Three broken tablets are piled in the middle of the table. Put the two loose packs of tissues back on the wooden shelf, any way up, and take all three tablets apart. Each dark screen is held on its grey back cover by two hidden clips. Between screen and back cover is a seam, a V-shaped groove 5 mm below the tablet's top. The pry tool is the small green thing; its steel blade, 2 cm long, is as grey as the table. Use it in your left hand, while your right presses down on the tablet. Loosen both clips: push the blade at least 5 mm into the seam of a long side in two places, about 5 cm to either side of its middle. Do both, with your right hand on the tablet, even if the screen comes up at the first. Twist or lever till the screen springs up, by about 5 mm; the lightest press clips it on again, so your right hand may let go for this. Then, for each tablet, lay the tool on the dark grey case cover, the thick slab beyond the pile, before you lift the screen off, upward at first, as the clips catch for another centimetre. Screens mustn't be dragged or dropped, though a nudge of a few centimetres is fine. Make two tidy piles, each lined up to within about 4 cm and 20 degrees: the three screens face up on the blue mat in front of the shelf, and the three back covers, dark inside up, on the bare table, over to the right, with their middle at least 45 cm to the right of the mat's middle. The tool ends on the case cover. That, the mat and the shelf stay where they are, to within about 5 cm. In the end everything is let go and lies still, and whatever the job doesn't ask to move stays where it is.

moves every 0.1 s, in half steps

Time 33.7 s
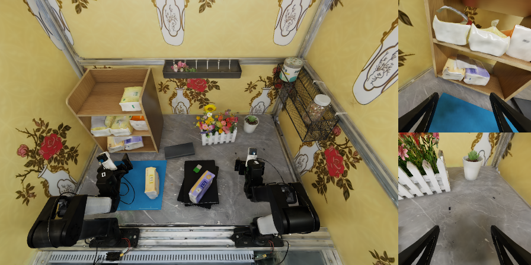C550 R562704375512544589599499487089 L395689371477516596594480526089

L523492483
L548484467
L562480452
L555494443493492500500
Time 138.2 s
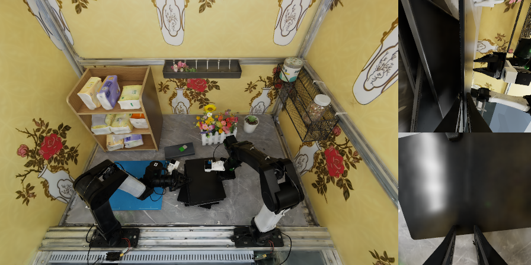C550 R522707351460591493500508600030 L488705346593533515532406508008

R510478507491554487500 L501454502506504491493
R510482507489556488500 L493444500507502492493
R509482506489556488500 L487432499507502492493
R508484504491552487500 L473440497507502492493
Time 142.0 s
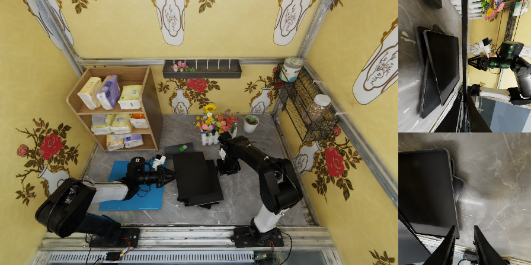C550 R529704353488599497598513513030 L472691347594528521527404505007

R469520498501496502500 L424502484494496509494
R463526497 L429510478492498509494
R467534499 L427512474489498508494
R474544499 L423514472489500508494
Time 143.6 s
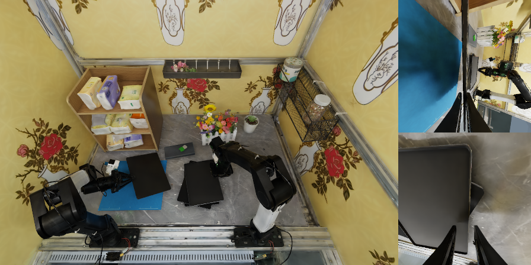C550 R521711353486599499598513516030 L420697346581543540542410513007

R504526492 L457490465490502483494
R504524492 L460498465488500484494
R502514496 L466504463487500482494
R500506500 L485510466484502482494
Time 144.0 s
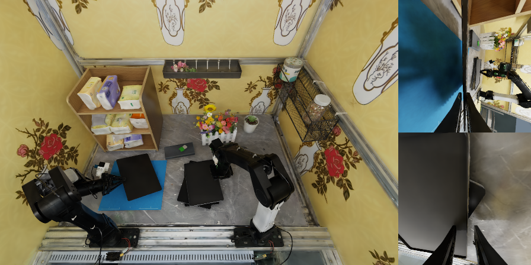C550 R522714352488599497598513516030 L408700346578543544543411511007

L505512469485504479494
L523510473483506477494
L525514474483504477494
R500502500501500502470 L525510474484504482494
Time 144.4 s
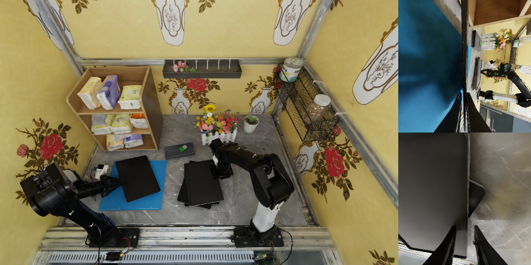C550 R521714352487599497598513516021 L406704345579542545541409512007

R500500500501500502470 L524506475485504483494
R506502498499500498488 L524502475485506486494
R505504496499500498492 L522502476485506486494
R505504496499500498492 L522502476485506486494
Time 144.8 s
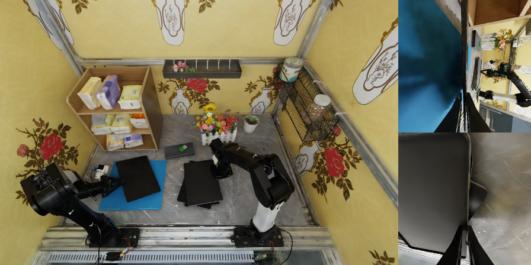C550 R521714353486599497598514516009 L406704345579541545540409513007

R505504496499500498492 L521502475485504486494
R505502496 L515512474484504492514
R505502496 L510520473483504497500
R505504496 L507528475481504501500
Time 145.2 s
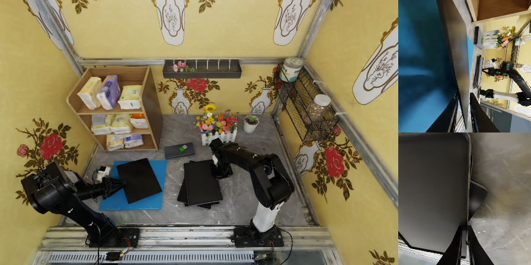C550 R521714353486599497598514516009 L407707343580543542541410513019

R505502496 L501528482481500504494
R505502496 L501526484480498503500
R505502496 L502524486480496503500
R502502496 L503518488480496500500
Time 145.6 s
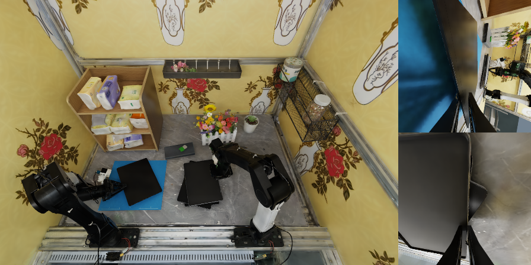C550 R521714353486599497598514516009 L406713342577550540548414515014

R502502496 L505510489482496496500
R505502496 L506506491482494496500
R505502496 L507506490484494495500
R505502496 L508510491482494496500
